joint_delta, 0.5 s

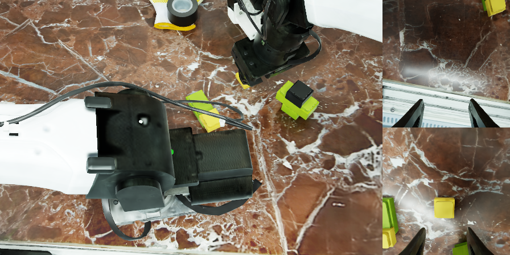R joints 31 112 79 -45 0 0, 346 -93 49, 19 11 -98, 51 -86 0, 54. L joints -79 88 68 -67 -15 -91, 92 52 123, 26 3 -97, 21 -98 3, 54. Camera -116 -4 711, 47 3 -88, 5 -100 0

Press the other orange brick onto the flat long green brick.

R505507493521504507499 L500500500500500500499
